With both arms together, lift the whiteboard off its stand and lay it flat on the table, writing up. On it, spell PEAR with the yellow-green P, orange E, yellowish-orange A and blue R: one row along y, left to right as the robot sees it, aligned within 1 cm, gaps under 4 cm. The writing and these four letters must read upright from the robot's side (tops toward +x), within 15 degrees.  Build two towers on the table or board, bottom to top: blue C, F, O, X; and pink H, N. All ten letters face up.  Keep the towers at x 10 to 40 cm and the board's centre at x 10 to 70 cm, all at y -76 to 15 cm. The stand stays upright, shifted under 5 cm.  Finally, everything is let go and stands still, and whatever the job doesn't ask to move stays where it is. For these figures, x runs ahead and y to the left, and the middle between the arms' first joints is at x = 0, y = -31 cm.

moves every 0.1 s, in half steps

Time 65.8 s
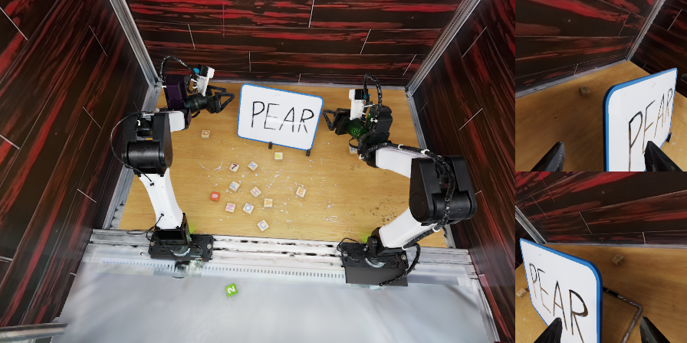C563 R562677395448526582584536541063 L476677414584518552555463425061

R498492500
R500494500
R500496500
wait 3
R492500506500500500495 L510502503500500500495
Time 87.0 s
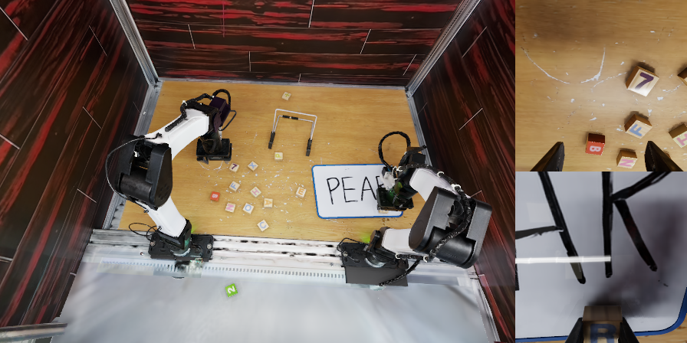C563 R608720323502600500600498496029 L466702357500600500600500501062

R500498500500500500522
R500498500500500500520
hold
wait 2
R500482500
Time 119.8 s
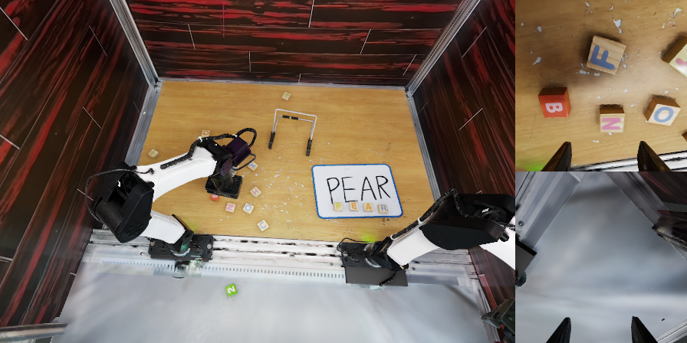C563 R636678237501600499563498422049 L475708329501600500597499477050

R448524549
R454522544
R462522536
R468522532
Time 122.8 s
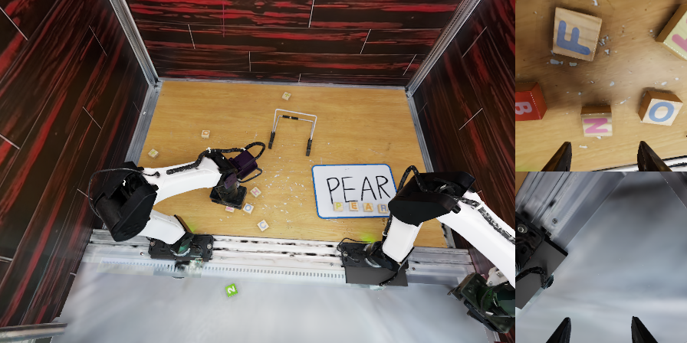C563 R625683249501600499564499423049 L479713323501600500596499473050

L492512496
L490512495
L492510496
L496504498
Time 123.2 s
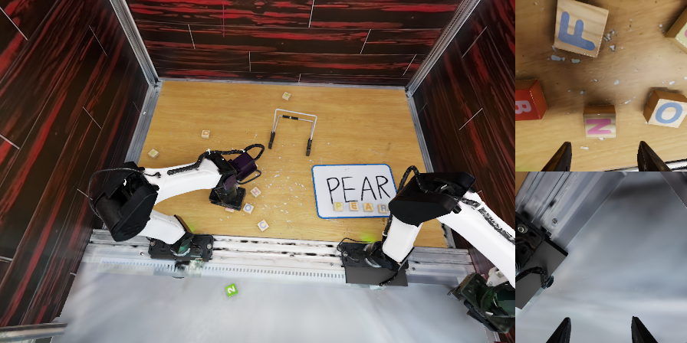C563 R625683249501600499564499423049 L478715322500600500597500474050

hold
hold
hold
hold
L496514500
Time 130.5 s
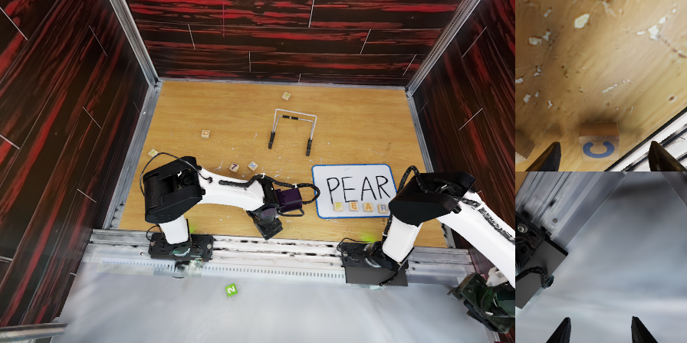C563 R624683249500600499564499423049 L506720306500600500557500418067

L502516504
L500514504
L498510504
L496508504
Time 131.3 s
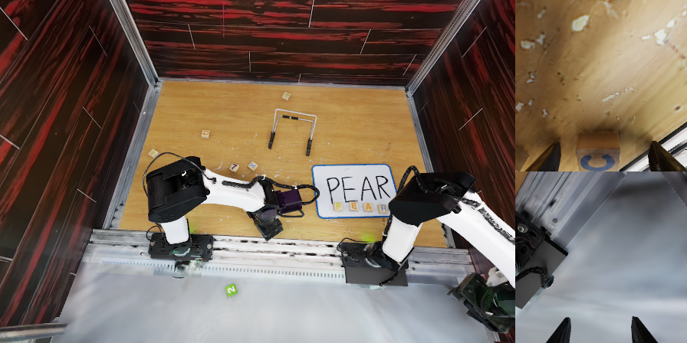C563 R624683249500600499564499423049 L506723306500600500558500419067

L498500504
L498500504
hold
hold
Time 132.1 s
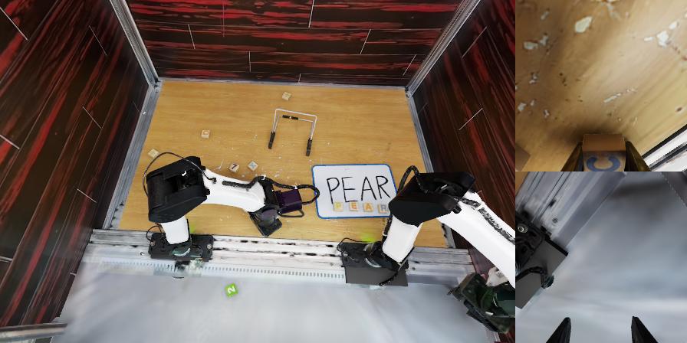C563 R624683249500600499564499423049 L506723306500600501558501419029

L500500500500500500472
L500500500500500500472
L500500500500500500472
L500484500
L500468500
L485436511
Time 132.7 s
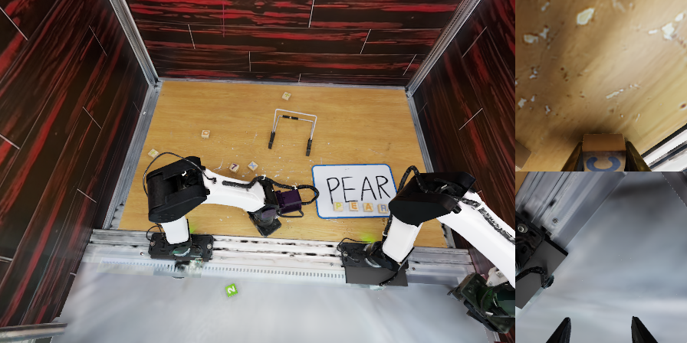C563 R624683249500600499564499423049 L505722306498600500558501419029

L475404525
L443412559500502494490
L410438583
L384480588498508502490
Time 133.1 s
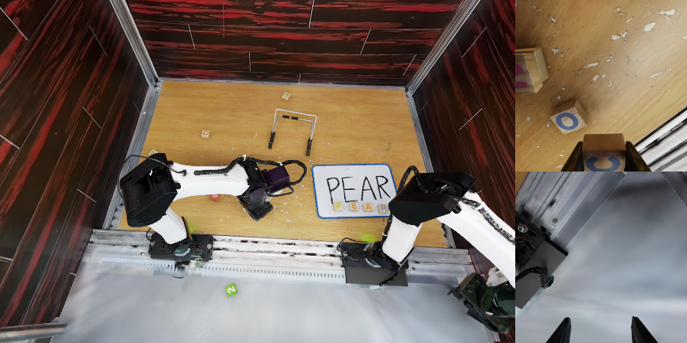C563 R624683249500600499564499423049 L496711318502600502564500423029

L378508574496514504490
L409528553498518502490
L442538541500520498490
L479534525502520494490
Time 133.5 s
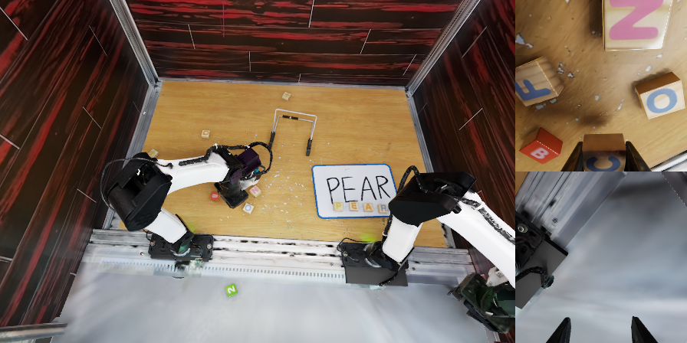C563 R624683249500600499564499423049 L479717326496600498564501423029

L503528518504518492490
L513522511504514492490
L512518509504508494490
L510512507502506494490
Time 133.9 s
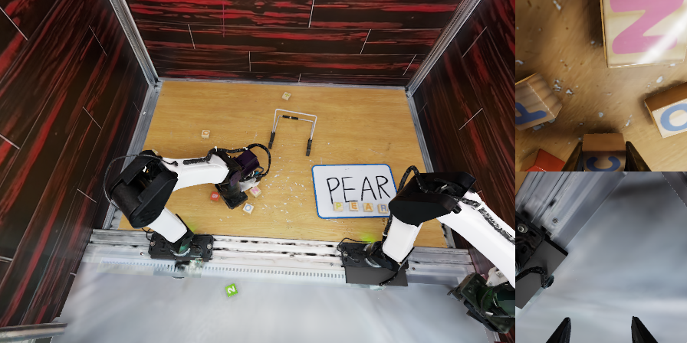C563 R624683249500600499564499423049 L479721327498600500560501420029

L508508506502504494490
L508506504502504496490
L506504502
L506502502
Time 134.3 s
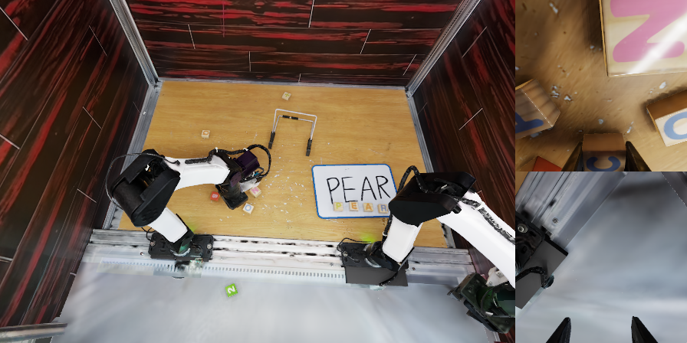C563 R624683249500600499564499423049 L480722327498600500560501420029

L504500502
hold
hold
hold
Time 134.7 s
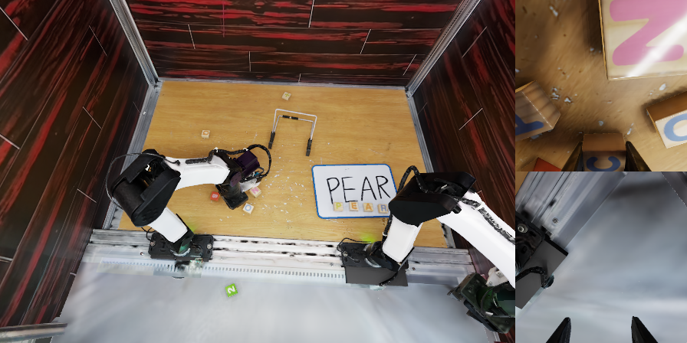C563 R624683249500600499564499423049 L480722328499600500559501420029

hold
L502500500500502498522
L500500500500502498522
L500500500500500498519
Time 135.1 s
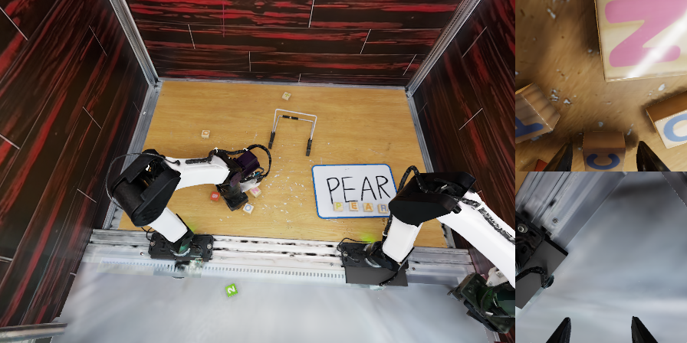C563 R624683249500600499564499423049 L480722328499600500558501419049

hold
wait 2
L502482500
L502466500
L502432510500490498500
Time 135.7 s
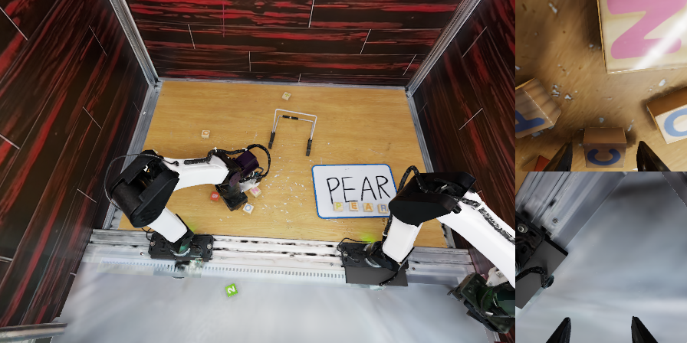C563 R624683249500600499564499423049 L479721328499600500558501419049

L505402522502480498500
L506416548502460498506
L499446562498444500506
L491488561494438502500
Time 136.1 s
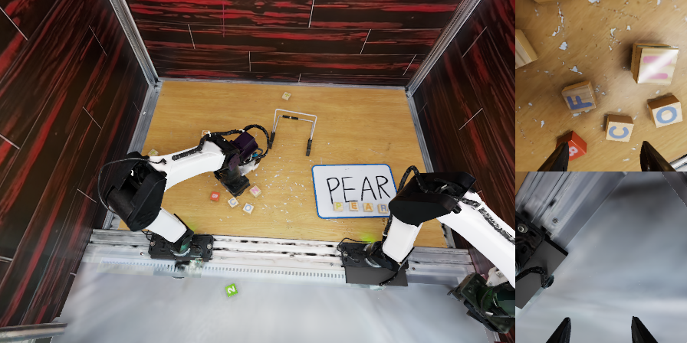C563 R624683249500600499564499423049 L480709337501600504572502431054

L493512554492442504500
L500524536494456502500
L507526528498470498500
L511520519502480496500
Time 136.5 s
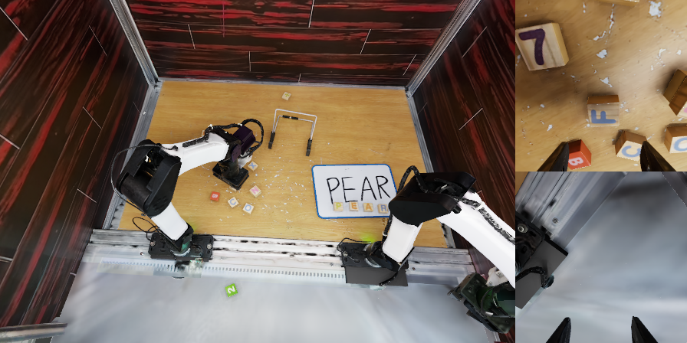C563 R624683249500600499564499423049 L478713341498600500584501446055

L511516513504488496500
L508512508502492498500
L504510502500494500500
L504508500
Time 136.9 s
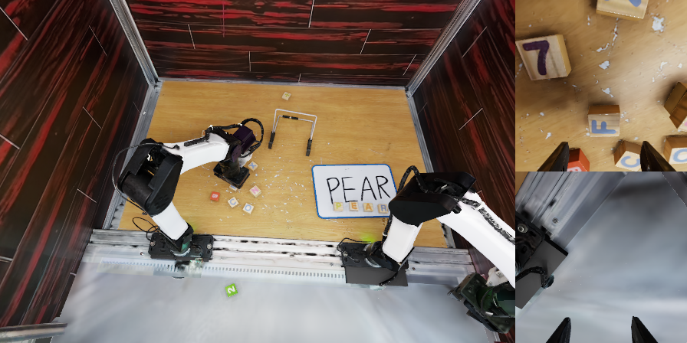C563 R624683249500600499564499423049 L479714343500600502586501448055

L502506498
L502506498
L502506498
L502506498
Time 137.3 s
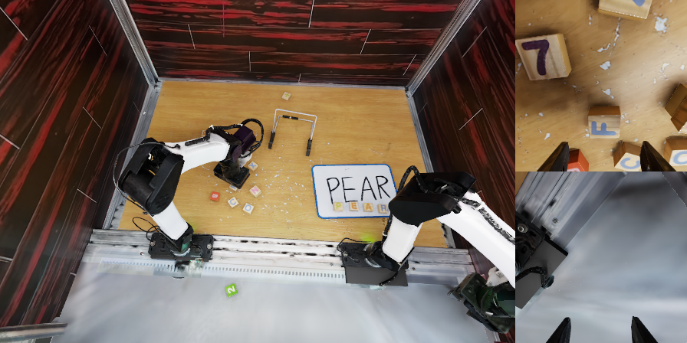C563 R624683249500600499564499423049 L479715343499600501586501450055

hold
hold
hold
hold
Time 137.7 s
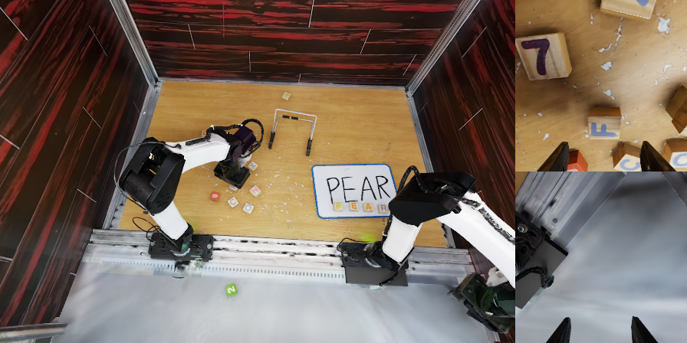C563 R624683249500600499564499423049 L479715343499600501587501451055

L500514500
L498528498
L498536498
L500536500
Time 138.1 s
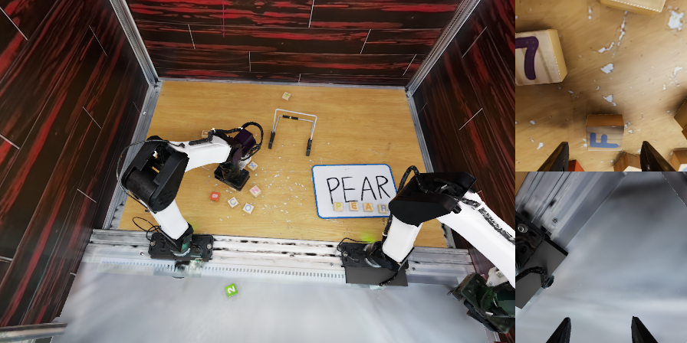C563 R624683249500600499564499423049 L479719342498600500587501451055

L502528504
L504522506
L504512506
L504506504
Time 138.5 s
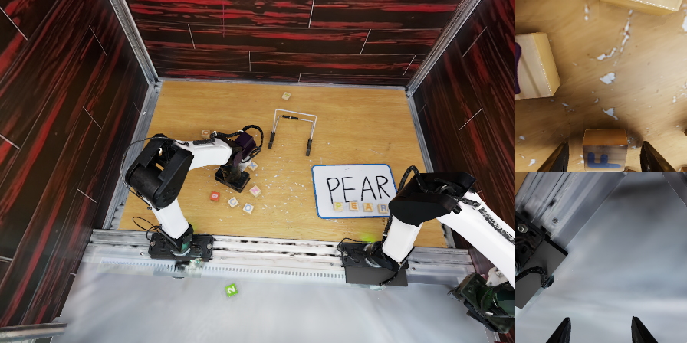C563 R624683249500600499564499423049 L479722343499600501587501451055

hold
hold
hold
hold
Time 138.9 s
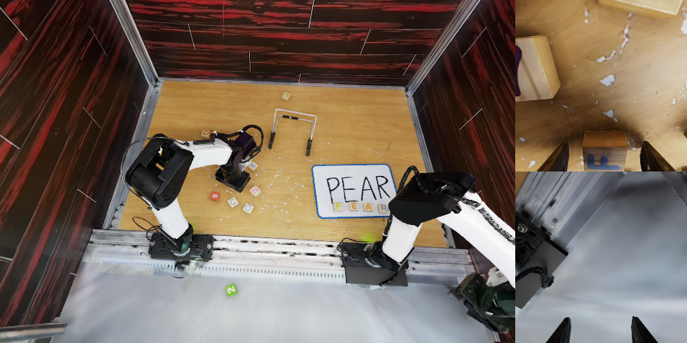C563 R624683249500600499564499423049 L480723343499600501587501451055

hold
L498502498498500500460
L498500500500500500460
L498500500500500500464
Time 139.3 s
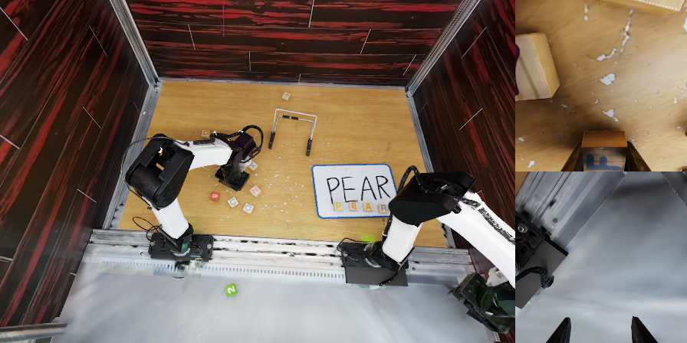C563 R624683249500600499564499423049 L479723343499600501587501451029

L500500500500502500472
L500500500500500500472
L500500500500500500472
L500486500
L500470500
L500430494500510500490
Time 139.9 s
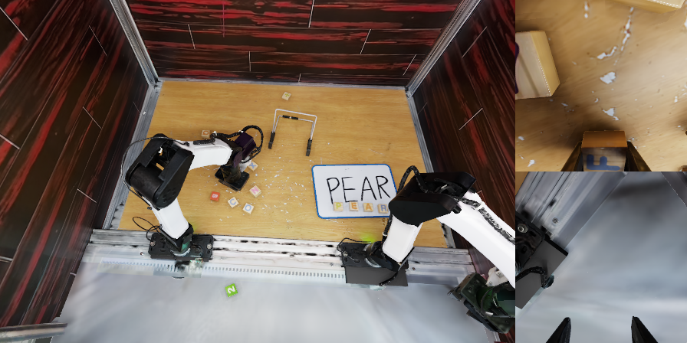C563 R624683249500600499564499423049 L479722342498600500587501451029

L501390490502520498490
L504392456504544496490
L500420414502566498490
L493482402496566502490
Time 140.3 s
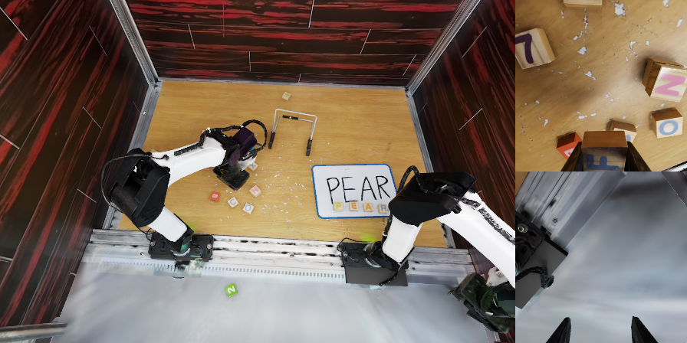C563 R624683249500600499564499423049 L481709336502600504575501434029

L484528417494556506490
L488540459494534504490
L499532486500520500490
L514516507506512494490
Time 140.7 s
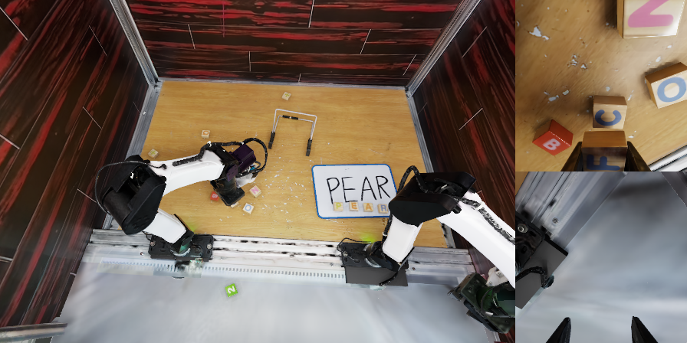C563 R624683249500600499564499423049 L477714327498600499564501423029

L514514509506508494490
L512512505504506496490
L510510503502506498490
L508508504502506498490
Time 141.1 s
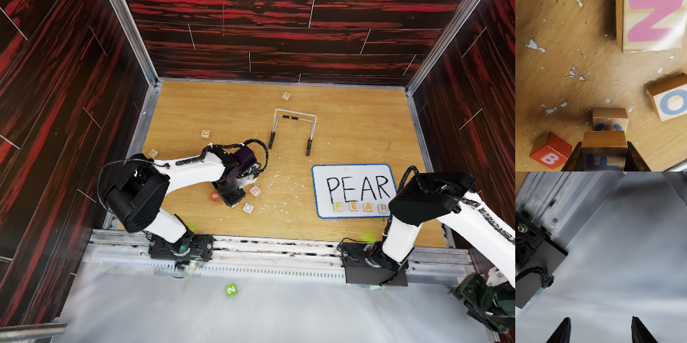C563 R624683249500600499564499423049 L478717328499600500563501422029

L506508502502506498490
L506506500
L506504502
L506500502
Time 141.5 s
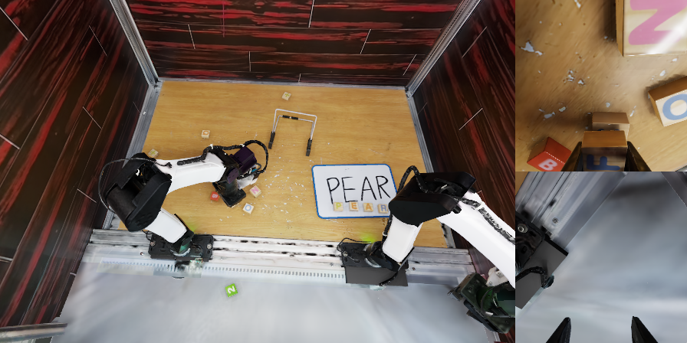C563 R624683249500600499564499423049 L478718328499600500563501422029

L504500500
L504498500
L504498500
L504498500
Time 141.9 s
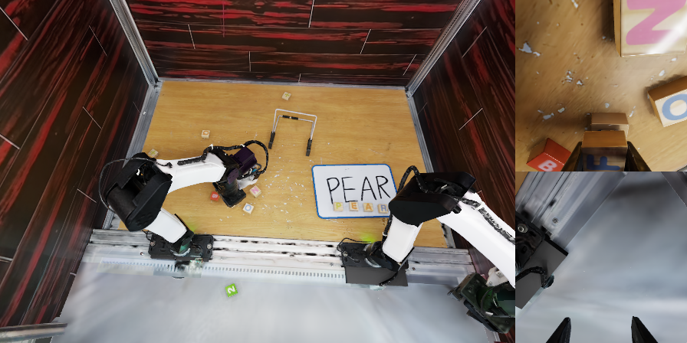C563 R624683249500600499564499423049 L478718328499600500562501421029

hold
hold
hold
hold
L502498502500500500522
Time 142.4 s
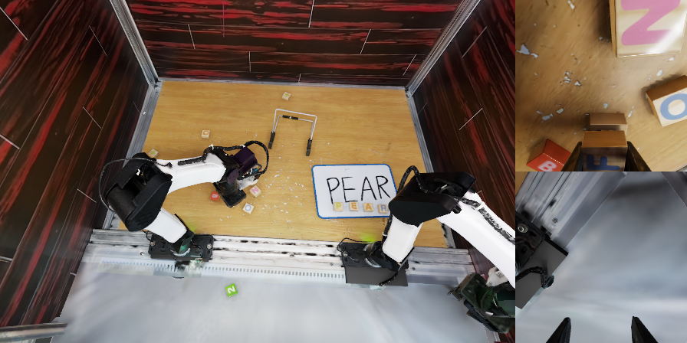C563 R624683249500600499564499423049 L478718328499600500561501421030

L502498502500500500522
L502498502500500500519
hold
hold
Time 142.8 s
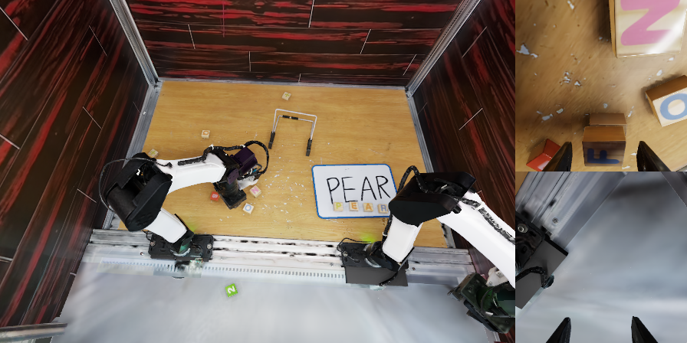C563 R624683249500600499564499423049 L478718328499600500561501421049

hold
L502482502
L502466502
L508438500502516498500
L512414495502534498500
L523432485500566500500
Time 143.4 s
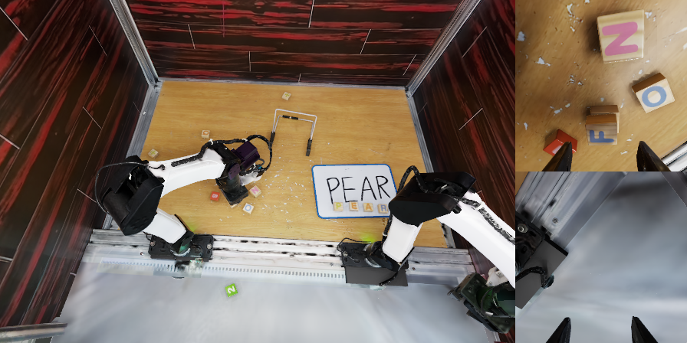C563 R624683249500600499564499423049 L482709329502600503553501415049

L531460474498590504500
L528496467496602508500
L527512471496602508500
L525516483498594506500
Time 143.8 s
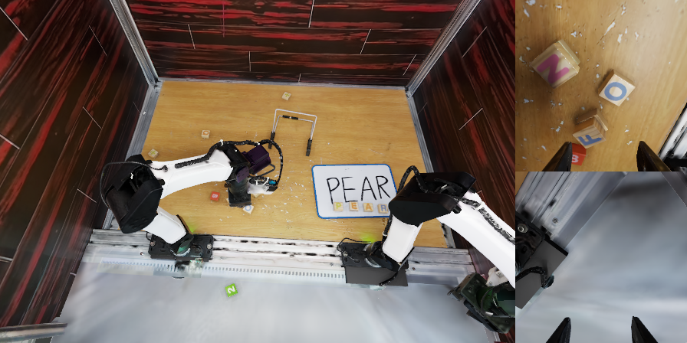C563 R624683249500600499564499423049 L487708324500600501507501400049

L528516491500588502500
L528516495502576498500
L528518499502568498500
L520524501502552498500
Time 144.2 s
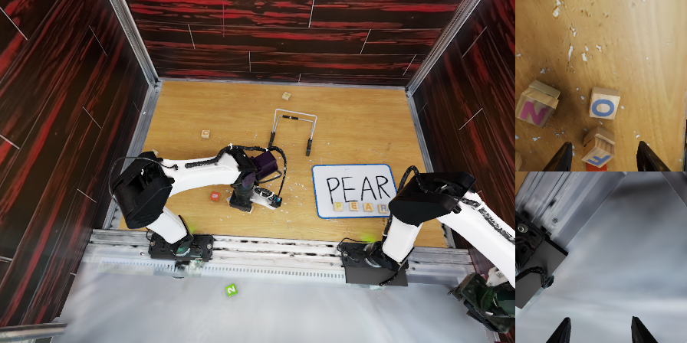C563 R624683249500600499564499423049 L491710322499600501469501405049

L514530501502540498500
L506528502502524498500
L500528498500514500500
L496522496500506502500
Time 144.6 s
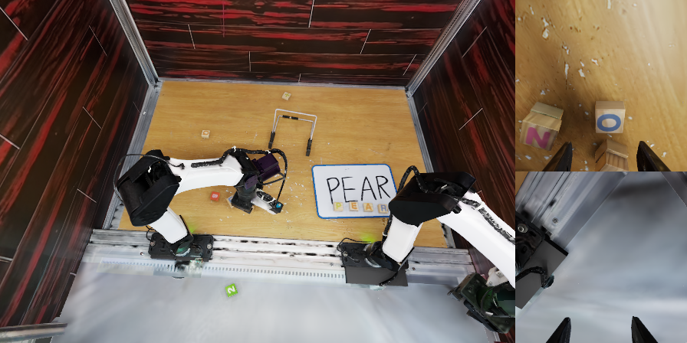C563 R624683249500600499564499423049 L493713323501600502458502409049

L494516496
L492510496
L490510497
L490508495
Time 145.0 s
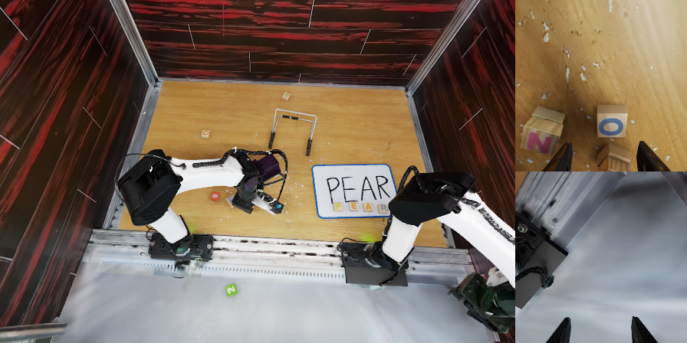C563 R624683249500600499564499423049 L494714323502600502457503410049

L490508495
L490508497
L492506496
L496504498
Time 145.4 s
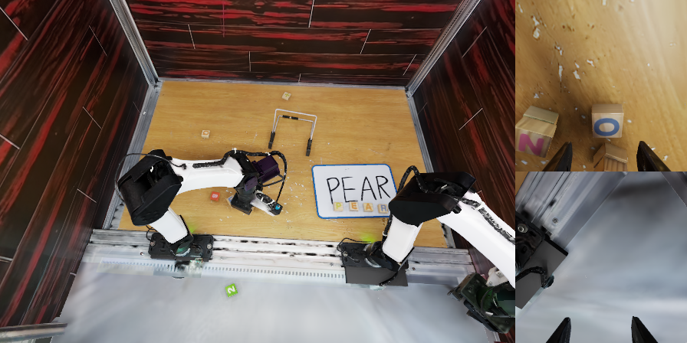C563 R624683249500600499564499423049 L493715322501600502457502410049

hold
hold
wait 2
L500512500
L498528500
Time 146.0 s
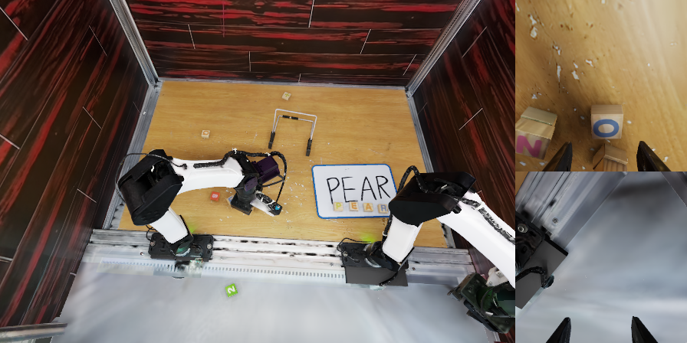C563 R624683249500600499564499423049 L492716322500600502457502410049

L498536500
L500536502
L506526506
L508520508
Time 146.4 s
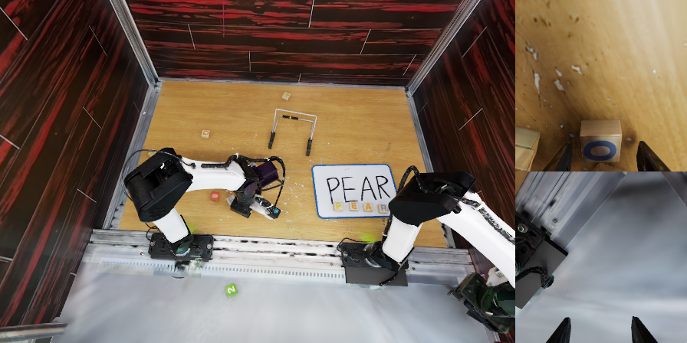C563 R624683249500600499564499423049 L491722322499600501457500410049

L506512506
L504506506
L502502504
hold
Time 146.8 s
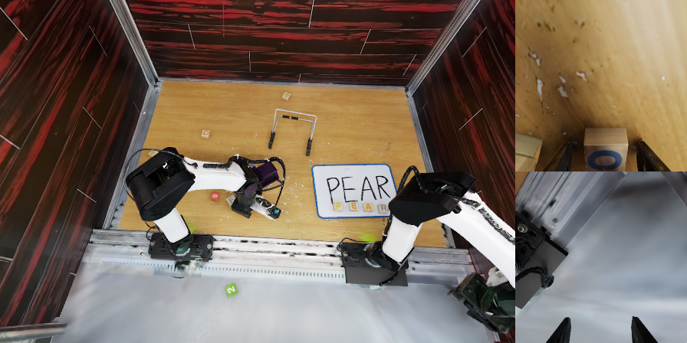C563 R624683249500600499564499423049 L492723322500600502457502410049

hold
L498500502498500500460
L498500502498500500460
L500500500498500500470
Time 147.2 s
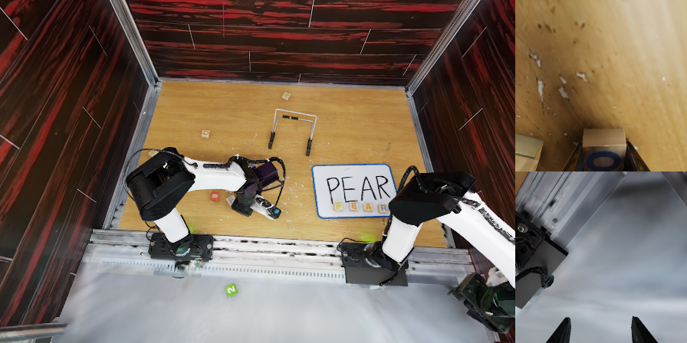C563 R624683249500600499564499423049 L492723322500600502456502410028

L500500498498500500473
L500500500498500500473
L500500500498500500473
L500482498
L500464498
L494418502500514500490
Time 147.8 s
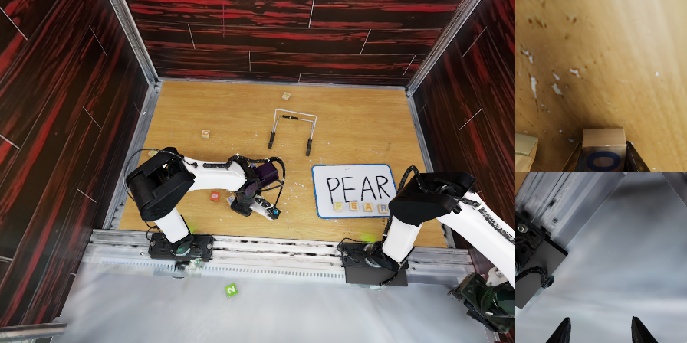C563 R624683249500600499564499423049 L491721322498600500455499411028

L494372506502530498490
L463376520502552496490
L425406526500570498490
L405476517496570506490
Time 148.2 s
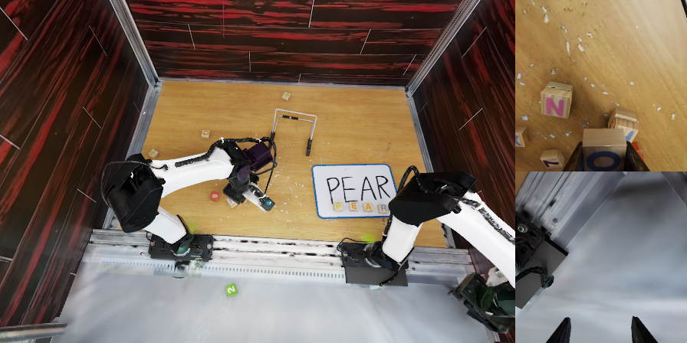C563 R624683249500600499564499423049 L487705328502600504438504421028

L418522504496568508490
L454540492496552506490
L484536497500534500490
L506520508504518494490
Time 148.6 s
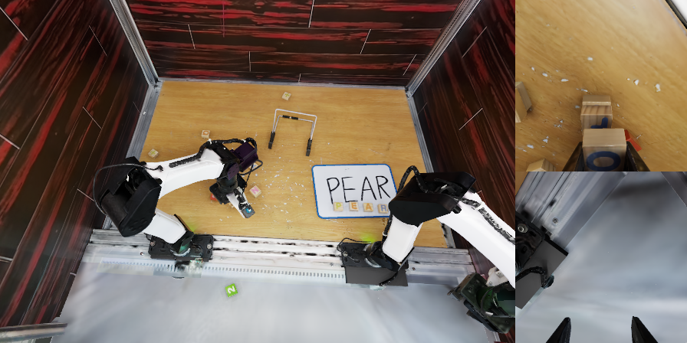C563 R624683249500600499564499423049 L478711327498600500422498438028

L508516510506508494490
L504514506504504496490
L504512502
L502510502
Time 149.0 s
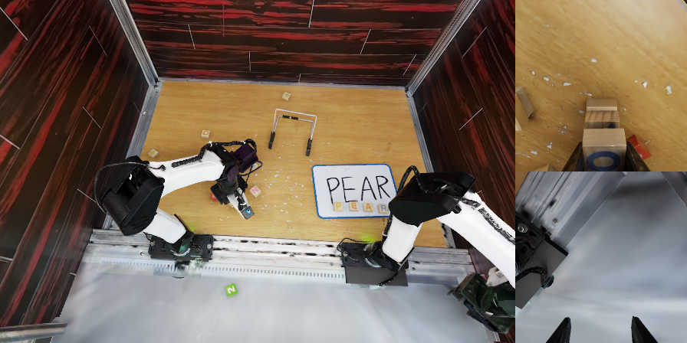C563 R624683249500600499564499423049 L479713327499600501420500440028

L502508502
L502506500
L500504500
hold
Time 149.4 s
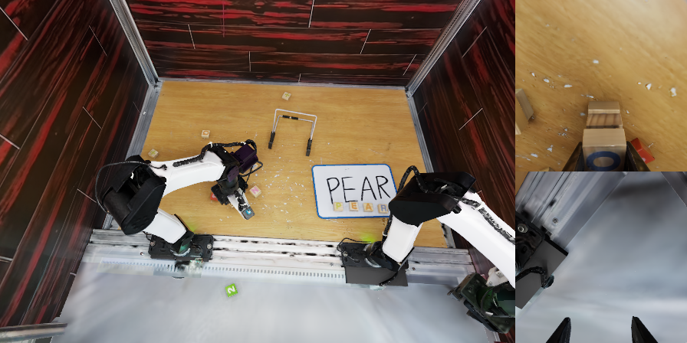C563 R624683249500600499564499423049 L479714328500600501420501440028

hold
hold
hold
hold
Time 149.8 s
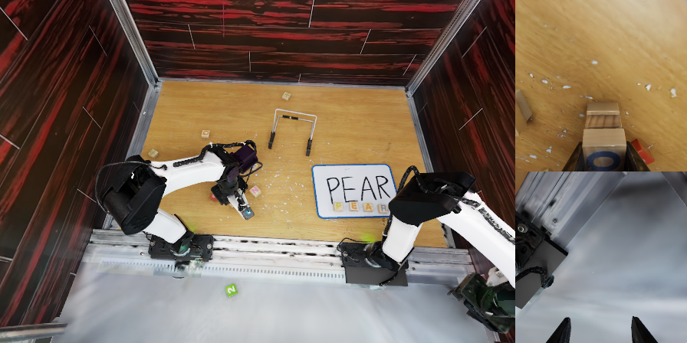C563 R624683249500600499564499423049 L479714327500600501420500440028

hold
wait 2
L502498502500500500523
L502498502500500500523
L502498502500500500519
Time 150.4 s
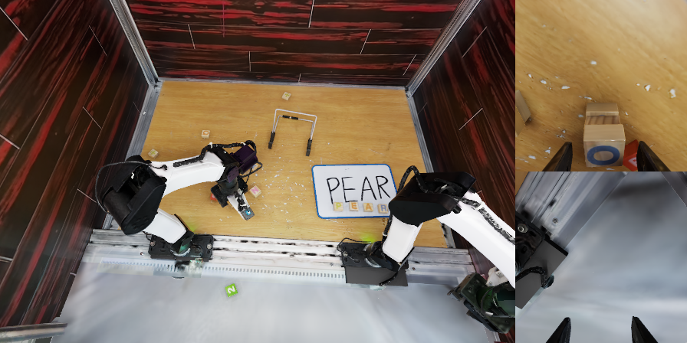C563 R624683249500600499564499423049 L479714327499600501420500440049

hold
hold
hold
L502480502
L502460502
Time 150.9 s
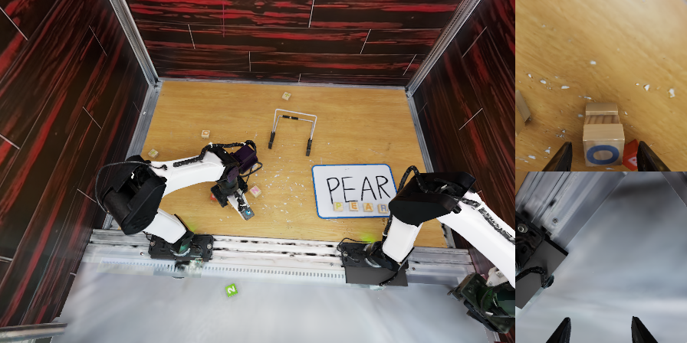C563 R624683249500600499564499423049 L479714327499600501420500440049

L513436529500496498500
L525420555502492498500
L543452596500484500500
L552500618496480502500
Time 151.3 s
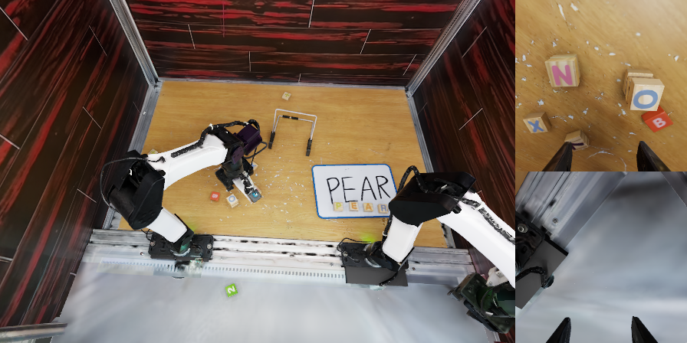C563 R624683249500600499564499423049 L485703340502600504424504436049

L554542625492478504518
L558552627494476502518
L556550611500480498510
L551552592504482496500
